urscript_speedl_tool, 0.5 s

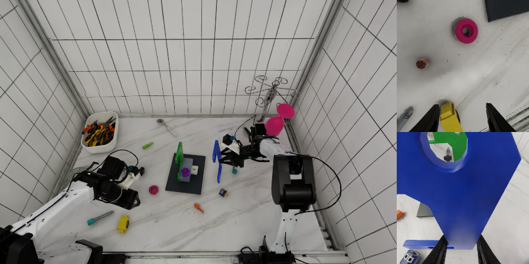R 99 775 515, -84 53 15, 19 3 98, 38. L -267 802 329, 27 95 13, 90 -21 -37, 54. Camera 893, -1 76 65, 100 1 0

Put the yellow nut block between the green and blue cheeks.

speedl(in_tool([-0.007, 0.014, 0.040, 0.03, 0.15, -0.04]), a=5) # right
rq_move(255) # right
speedl(in_tool([-0.076, -0.016, 0.003, 0.23, -0.20, -0.32]), a=5) # left
rq_move(105) # left
